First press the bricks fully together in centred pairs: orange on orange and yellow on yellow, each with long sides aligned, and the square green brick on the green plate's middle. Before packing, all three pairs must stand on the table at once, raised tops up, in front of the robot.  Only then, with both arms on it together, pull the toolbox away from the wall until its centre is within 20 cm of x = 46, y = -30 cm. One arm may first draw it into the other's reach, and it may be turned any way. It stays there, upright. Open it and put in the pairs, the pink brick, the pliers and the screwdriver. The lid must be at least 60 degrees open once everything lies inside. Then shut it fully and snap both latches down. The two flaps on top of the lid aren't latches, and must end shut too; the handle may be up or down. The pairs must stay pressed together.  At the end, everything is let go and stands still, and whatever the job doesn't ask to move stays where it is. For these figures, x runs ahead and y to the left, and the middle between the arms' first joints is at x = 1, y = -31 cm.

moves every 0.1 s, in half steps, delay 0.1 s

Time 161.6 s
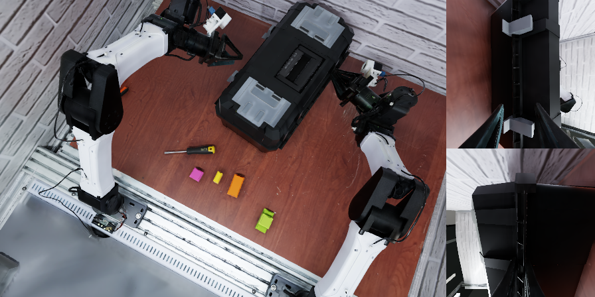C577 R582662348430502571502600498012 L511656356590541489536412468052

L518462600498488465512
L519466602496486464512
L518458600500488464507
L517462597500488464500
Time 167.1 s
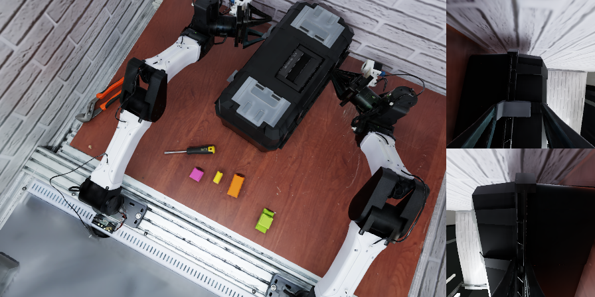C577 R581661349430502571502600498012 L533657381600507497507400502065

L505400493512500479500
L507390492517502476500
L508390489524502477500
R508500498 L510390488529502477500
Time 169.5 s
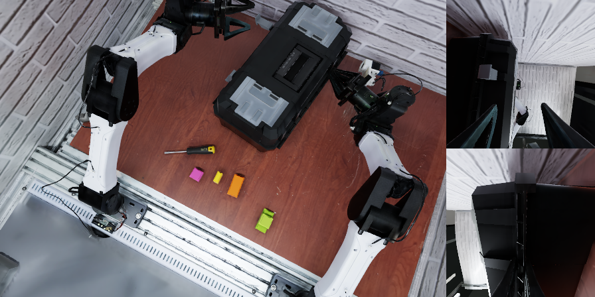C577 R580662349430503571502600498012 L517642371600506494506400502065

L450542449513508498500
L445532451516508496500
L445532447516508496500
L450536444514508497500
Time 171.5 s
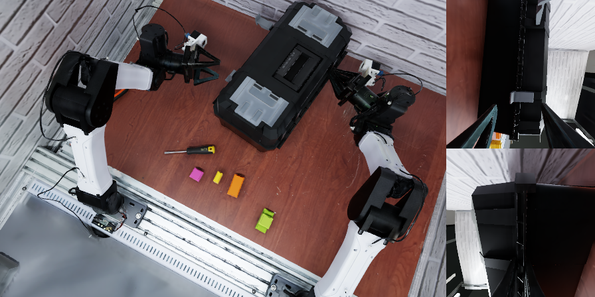C577 R580661349430503571502600498012 L496660348599508486508400497065

L498506487
L498508487
L499506489
L499504494
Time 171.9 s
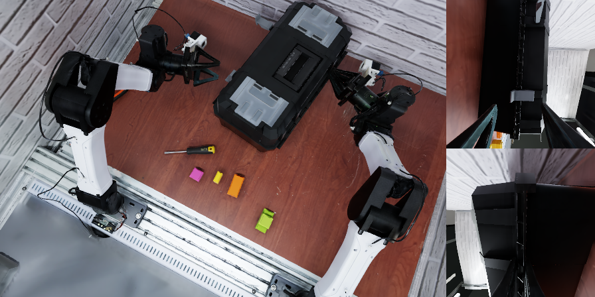C577 R580661349430503571502600498012 L495661347599508486507400496065

L501502497
hold
hold
L526502494
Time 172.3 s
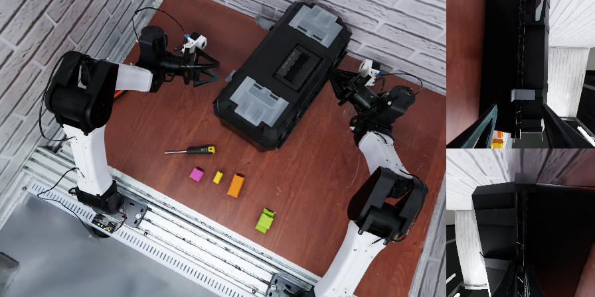C577 R580661349430503571502600498012 L495661347599508486507400495065

L549502491
L559504484
L564506477
L551510481495498503500
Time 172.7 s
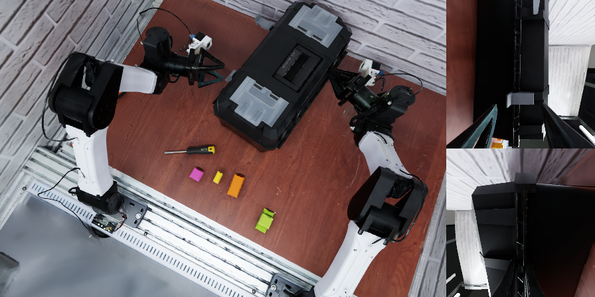C577 R580661349430503571502600498012 L502659343598507483506400493065

L537514489493494504500
L521516496493494504500
L513516503493494504500
L508506507494494501500
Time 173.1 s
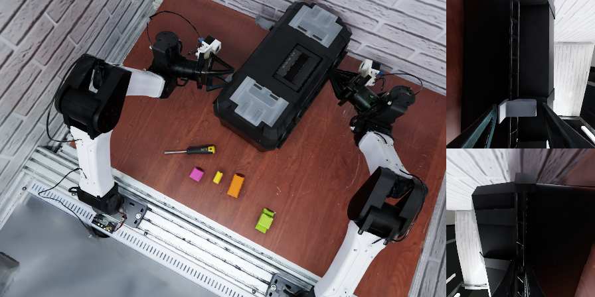C577 R580661349430503571502600498012 L505659341598507483506400493065

L505498506493494499500
L504484507492494497500
L502474508491496495500
L502456508491496491500
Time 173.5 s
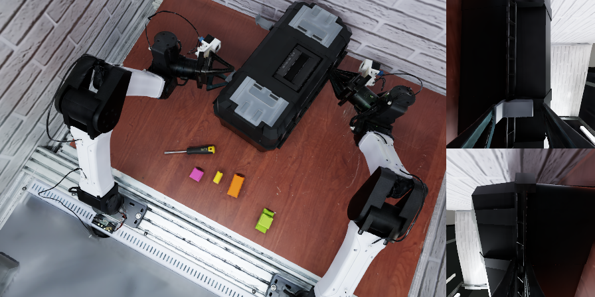C577 R580661349430503571502600498012 L505657342599505484505400494065

L502440508493496486500
L502430508498498483500
R496500504 L502426508502498481500
R492502506 L502440508505498484500
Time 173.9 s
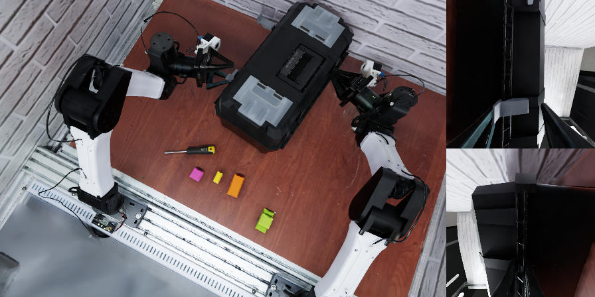C577 R581661348429502571498600495012 L505653342599501484501400502065

R492504506505502493490 L502452508509498487500
R494506505507502492490 L497454513512498488500
R498506505507502492490 L491452518514498488500
R497506504507502492490 L486448522515498490500
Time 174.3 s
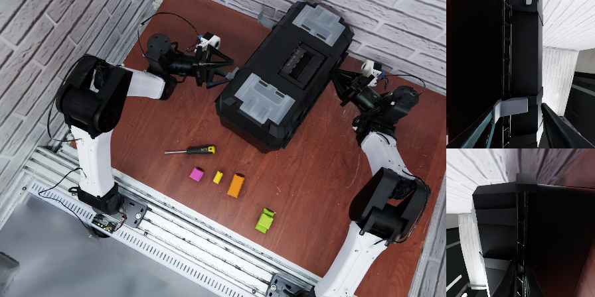C577 R581661348429502570497600494012 L505651341599499484500400505065

R497506504507502492490 L482442527517496489500
R499506503507502492490 L478440531518496491500
R502506504507504492490 L476436537519496493500
R506506504506504495490 L478434537521494494500
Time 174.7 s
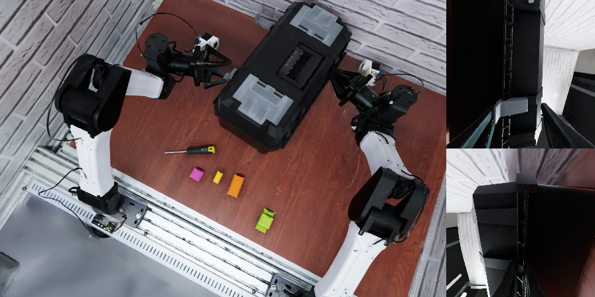C577 R579661348428503570500600496012 L503651342598500481501400507066

R505506502 L483432538520494495500
R505502502 L496436524520494495500
R505502502 L506448517515496495500
L504468512511496499500
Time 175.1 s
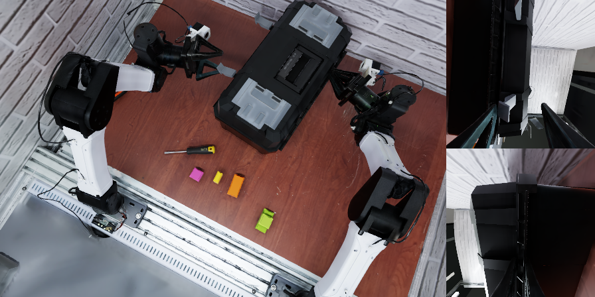C577 R580661348429503570503600499012 L498646346599500484500400500066

L498482510507498501500
L486490512507498505500
L473494513509498509500
L470506511507500510500
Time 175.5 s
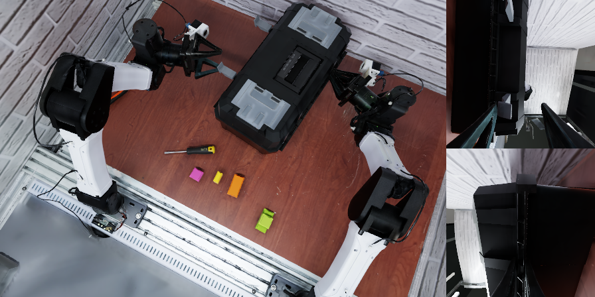C577 R580661348429502570502600499012 L497646346599503484502400498066

L468520512503498510500
L478532509498500510500
L488540504495500507500
L494532501496500504500
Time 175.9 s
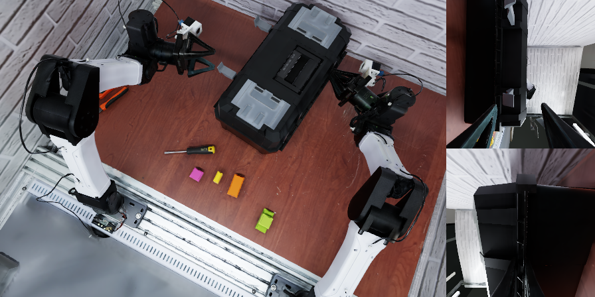C577 R580661348429502570502600499012 L492648347599507485506400495066

L496526502
L496530502
L496536502493500504500
L496540500492500502500
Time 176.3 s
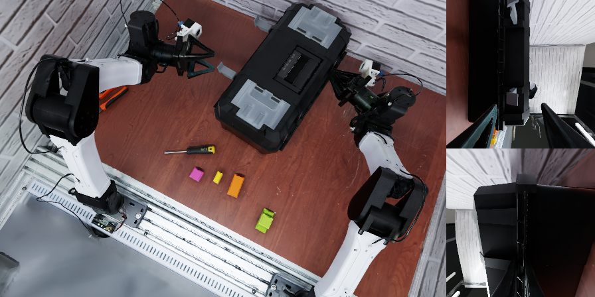C577 R580661348429502570502600499012 L492649347599507485506401492065

L494542501490500503500
L495542503488498504500
L496538504488498504500
L496536504488498504500
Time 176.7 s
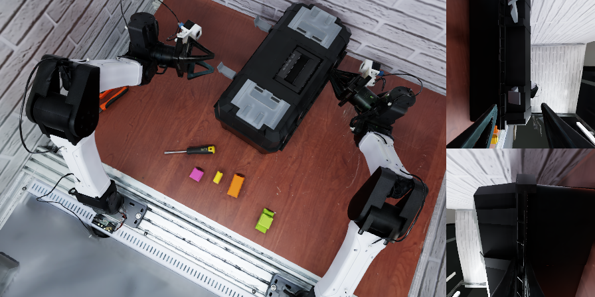C577 R580661348429502570502600499012 L492649346599507484506401491065

L496534506490498503500
L496534506490498503500
L496534506488498504500
L497530504488498504500
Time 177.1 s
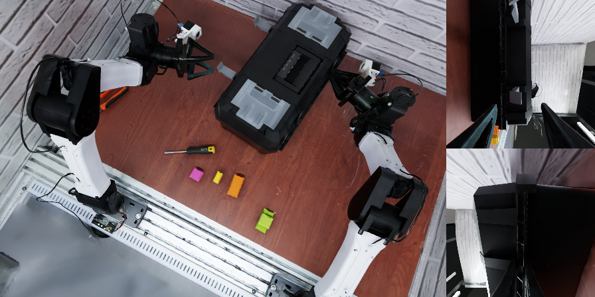C577 R580661348429502570502600499012 L492652347599507485506401492065

L499518503492500502500
L500508500
hold
hold
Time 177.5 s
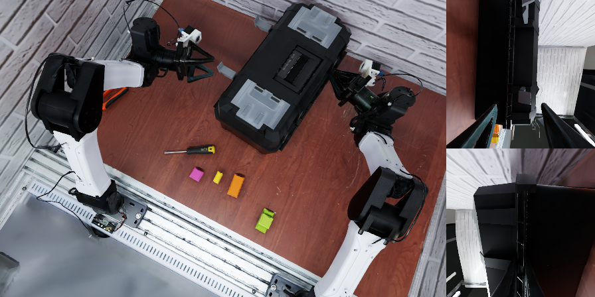C577 R580661348429502570502600499012 L492654347599508485507400496065

hold
hold
hold
hold
hold
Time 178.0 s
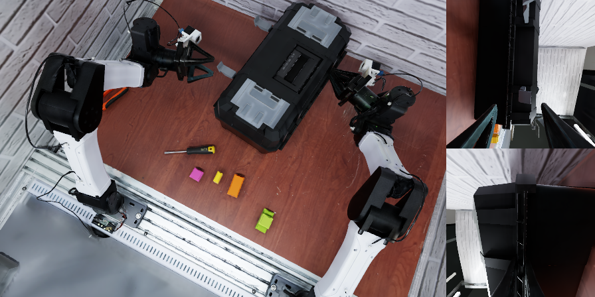C577 R580661349429502571502600499012 L492654347599507484507400496065

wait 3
R500500500500500500524 L525492501
R499500498500500500524 L547484499
R499500498504498496519 L560486495
R490498489516492483500 L565486492
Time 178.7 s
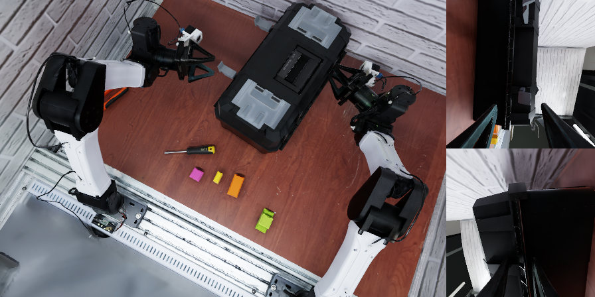C577 R582662350433503574491599489035 L494653347598507484507400496065

R487500487521490479500 L547484497
R487500487521490479500 L528480506501494502500
R512500470519502479500 L513476513501494502500
R537500453517516480500 L507470514503494501500
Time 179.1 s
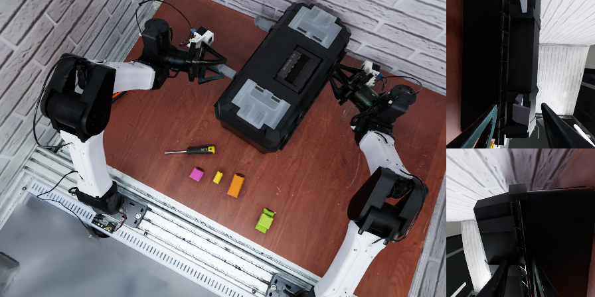C577 R581662349432502573493599490035 L500652345598507482507400496065

R555498444515526481500 L505468511
R572480442517538480500 L504460507
R577468444519544479500 L504448507
R560468455519540479500 L504444507504494500500
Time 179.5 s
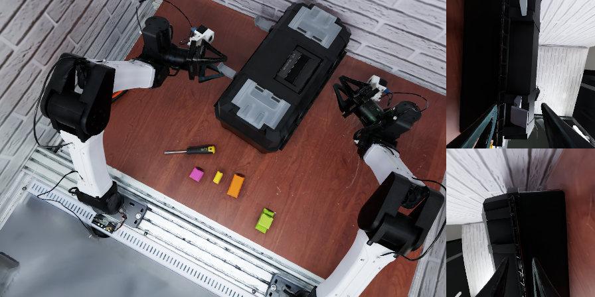C577 R590663338443505582492599489035 L500652345598508482508400498065

R560468455516540479500 L504432507506494499500
R562474449514544479500 L504428504506494499500
R555482453511540481500 L504434504504496500500
R558476447511542481500 L509428500504496500500
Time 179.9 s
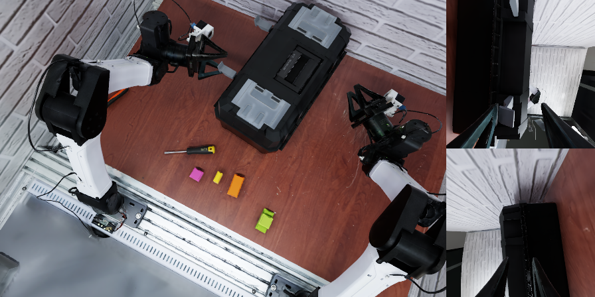C577 R597660329459505591492599492035 L501647346598508483508400498065

R558470442511544481500 L513420498506496499500
R544476449509536482500 L512414496510496497500
R529460441508530480492 L516390492513498496500
R514448428508526480492 L521374488513498496500
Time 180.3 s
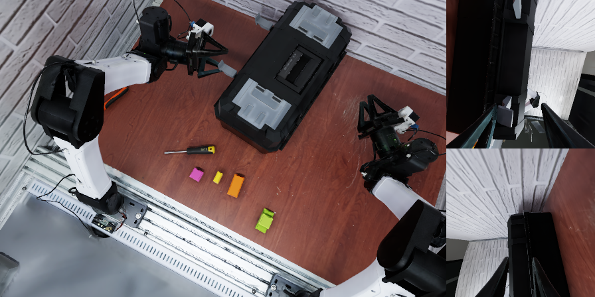C577 R603656321475504597493600494032 L501644346598509484510400502065

R486434409506520481485 L530354480515498495500
R472418402508514480489 L537340475515496495500
R457412401508510480485 L550338466515496495500
R451418401505506482490 L558342460513496496500
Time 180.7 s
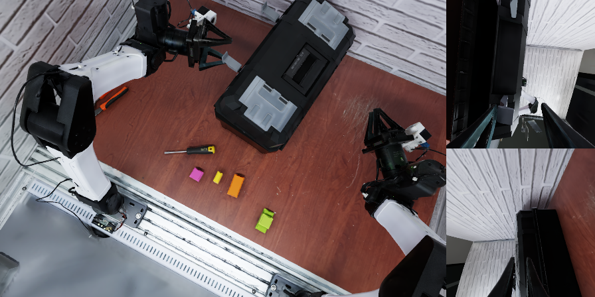C577 R598642305481502598494600497012 L505628343598509482509400500065

R459446418500506487488 L560360455510494497500
R471474436495506489493 L556376455507494496500
R485504456491506491500 L547396459505492497500
R497530477488506495500 L549404455505494497500
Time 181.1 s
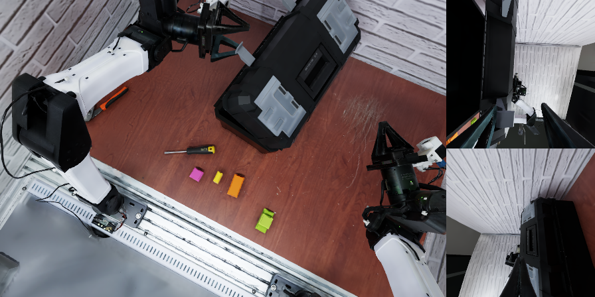C577 R590627293481497598497600502000 L513613338598508483508400498065

R505538488488506493500 L556406450505494497500
R509538496489506492500 L555410448505496497500
R509534496491506491500 L558412438
R509528496495504489500 L561416434
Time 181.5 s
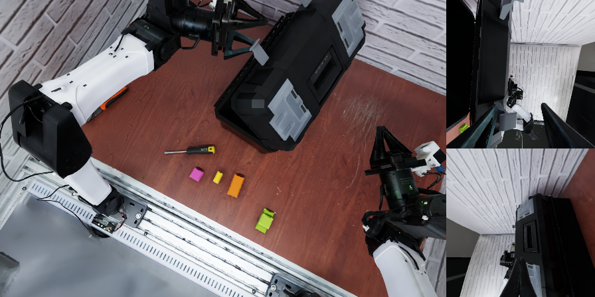C577 R590629292482500598495600499000 L521605334598509484508400497065

R509526496496504488500 L557426438
R507522496497504490500 L559432435
R504516500498502492500 L559438435
R503510501499502494500 L555444439
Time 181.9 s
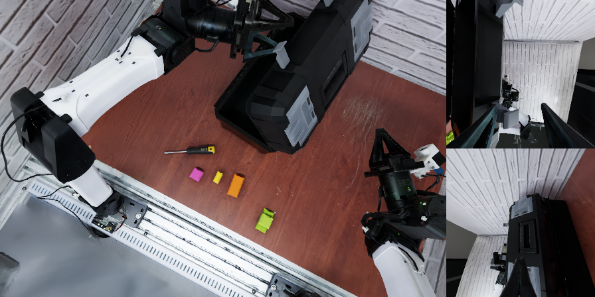C577 R591631291483502599499600498000 L531598326598508484508400495065

R501508502 L558452438
R501508502 L562462440
R501506502 L545474460498494501500
R499504503 L546482466498494501500
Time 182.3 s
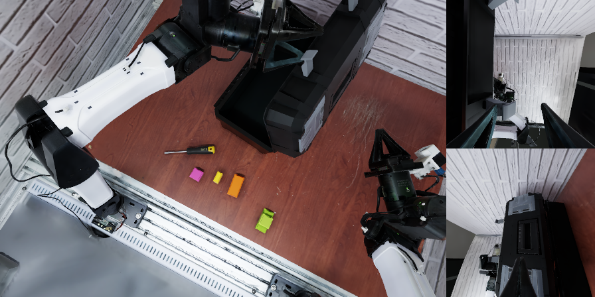C577 R591631291484503599501600498000 L540591315598507482506400494065

L545492473497492504500
L546494475497492504500
L541494475499492503500
L535494476499494503500
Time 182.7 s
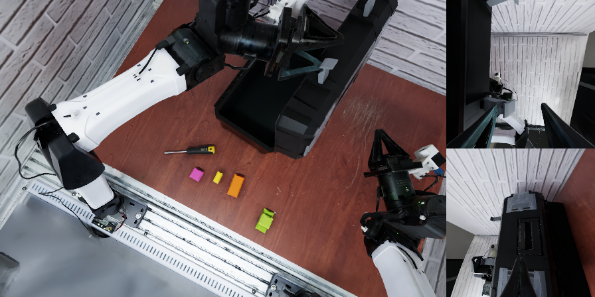C577 R591632291484503599501600497000 L546591311598508482507400495065

L530492483500494500500
L525492488500494500500
L520492490500494500500
L519490488
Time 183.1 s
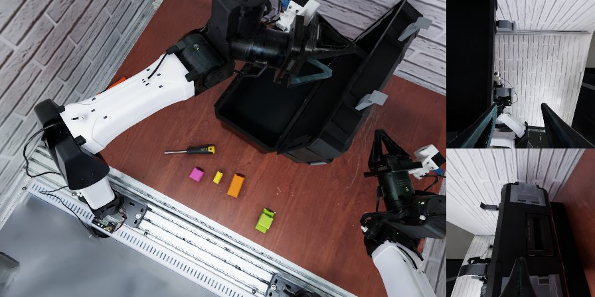C577 R591632291484503599501600497000 L550592309598509483508400495065

L518488487
L519490484
L521492483
L516492488
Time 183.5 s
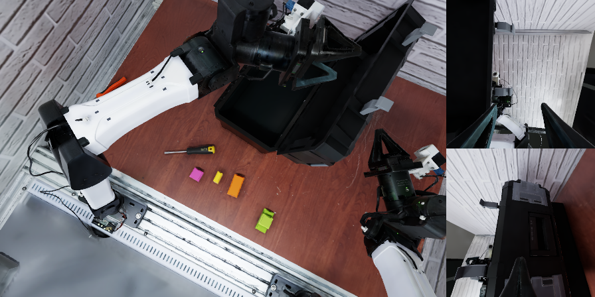C577 R591632291484503599501600498000 L552592307598509483508400495065

L512490492
L507488496
L505488497
L504488496
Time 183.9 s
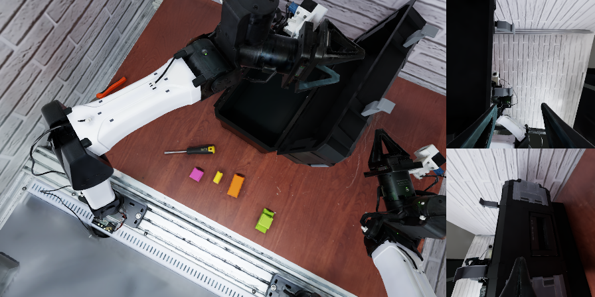C577 R591632291484503599501600497000 L553592307598509483508400495065

L504492496
L503496496
L501496497
hold
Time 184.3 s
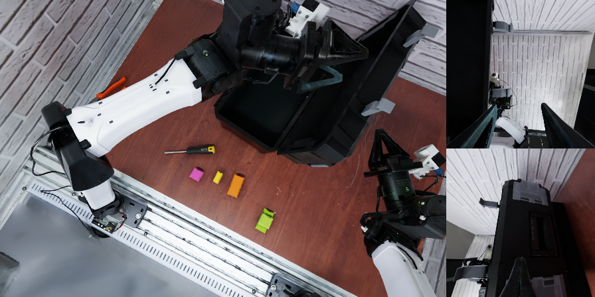C577 R591632291484503599501600497000 L553591306598509485508400495065

hold
hold
hold
L476498514506502508500
L452500528510504515500
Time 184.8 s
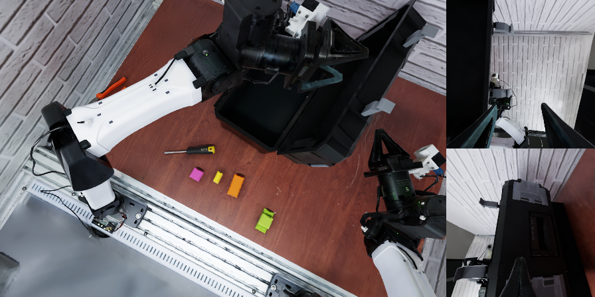C577 R591632291484503599501600497000 L553591307598510485509401495065

L427508538515506522500
L410520543518506527500
L400528536518508531500
L421514512515510522500
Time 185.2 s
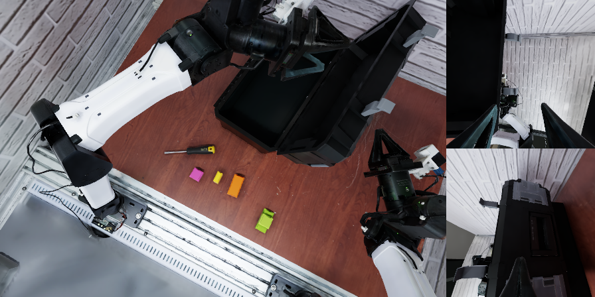C577 R591632291484503599501600497000 L544595315596523486522403490065

L420512497516514519500
L416520493516516519500
L403526499518514522500
L417514499516512514500
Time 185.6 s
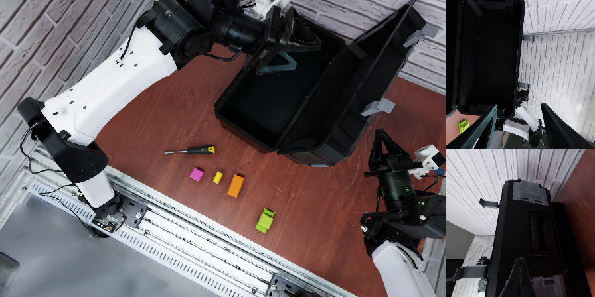C577 R591632291484503599501600497000 L534600318592536484533407484065

L417514494516512514500
L416520488516514514500
L408530490517514516500
L424522491512512512500
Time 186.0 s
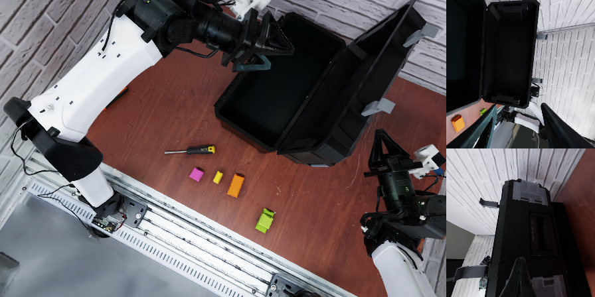C577 R591632291484503599501600497000 L524605320588545484541412476065

L422530487512512514500
L421540485510514515500
L410550489512514519500
L424538491509510513500
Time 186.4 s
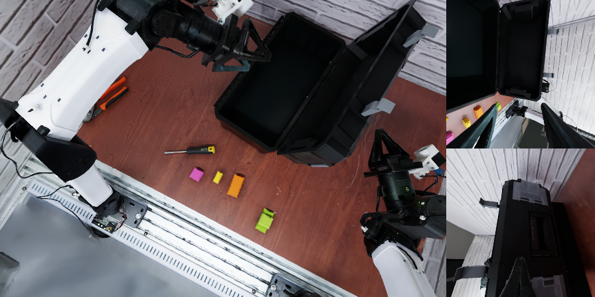C577 R591632291484503599501600497000 L514611320583553483547417470065

L423538489510510515500
L420540488512510516500
L410546493514510520500
L423536493510508515500
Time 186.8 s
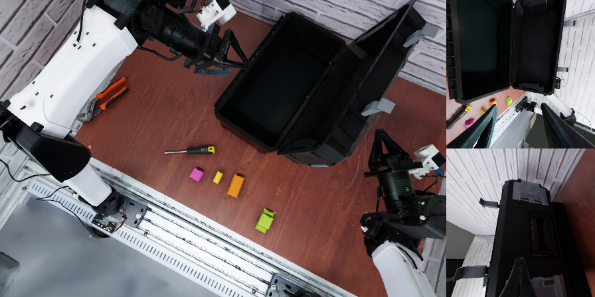C577 R591632291484503599501600497000 L504617321578560484552423464065

L423538493511510517500
L421542490511512517500
L410550493512512521500
L424538491508508516500
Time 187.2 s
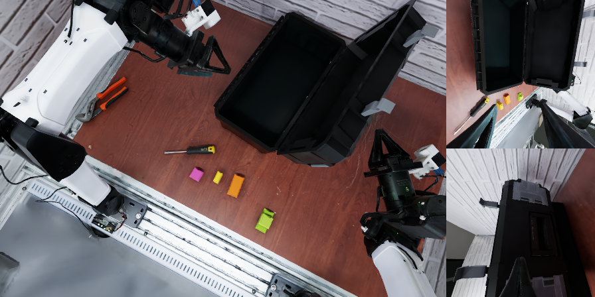C577 R591632291484503599501600497000 L494624323572568485557430458065

L424536491509510518500
L421536490511512517500
L409542492510512520500
L421534490508510516500
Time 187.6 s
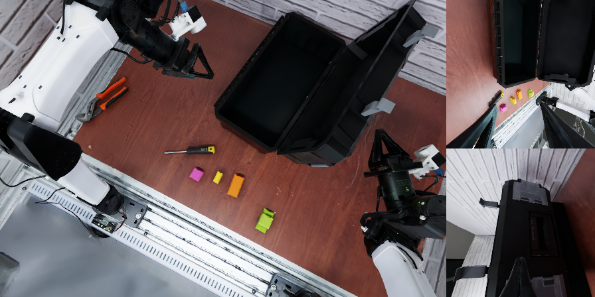C577 R591632291484503599501600497000 L484630325565575486562437453065

L423534489507510519500
L421536490509512518500
L409542492508512521500
L423532489506510517500
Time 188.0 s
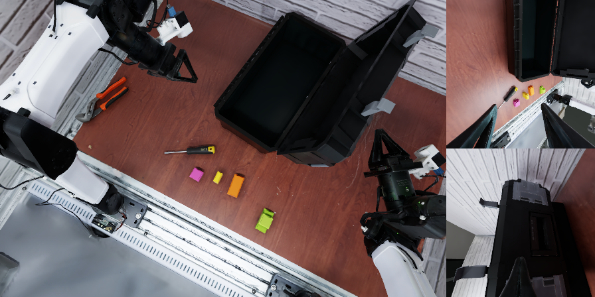C577 R591632291484503599501600497000 L474636327558581489565446447065

L423530489507512519506
L420532488505514520506
L408538490507514523500
L422530487503510519500
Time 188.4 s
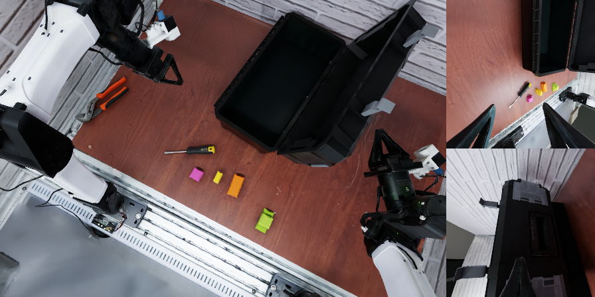C577 R591632291484503599501600497000 L464642330550586491568455442071

L424532486503512519500
L422530487504512521500
L408538490503512523500
L425530488501510520500
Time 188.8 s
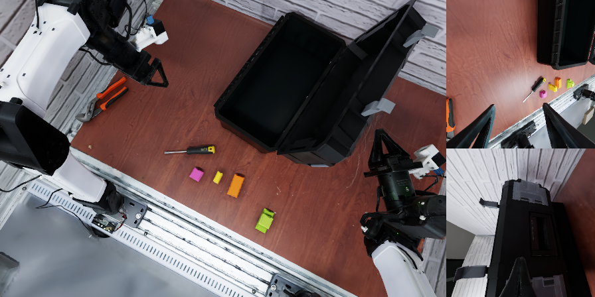C577 R591632291484503599501600497000 L453647332540591493569465437071

L424528491503512519507
L422532492501512520507
L409538496503512523500
L425532493500510518500
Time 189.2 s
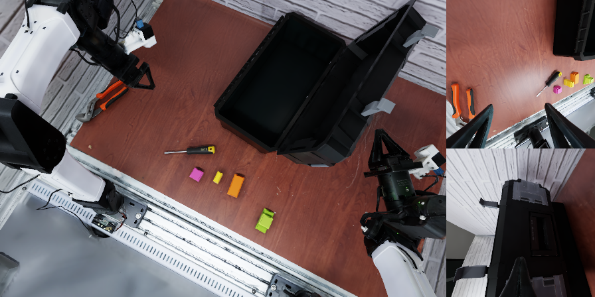C577 R591632291484503599501600497000 L442651334531595496570474434077

L426534494500512518500
L424538495499512521500
L411544497500512522500
L427540492495510518500
